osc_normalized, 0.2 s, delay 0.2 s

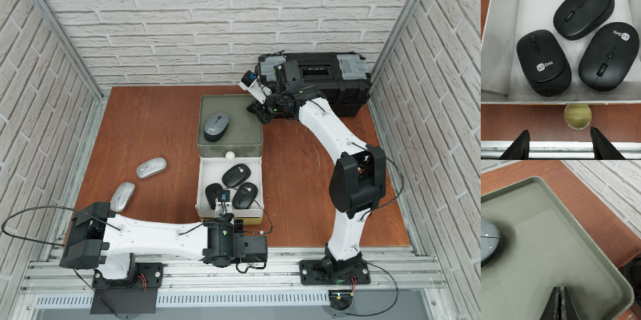R 455 -71 222, 43 62 -65, 84 -55 3, 0. L 114 17 129, 63 4 -78, -1 -100 -6, 58. Camera -141 -39 908, 51 1 -86, -1 -100 -2

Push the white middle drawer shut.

[0.000, 0.000, -0.003, 0.000, 0.000, -0.008, 1.00, 0.222, -0.005, 0.000, -0.002, -0.239, -0.005, -0.26]
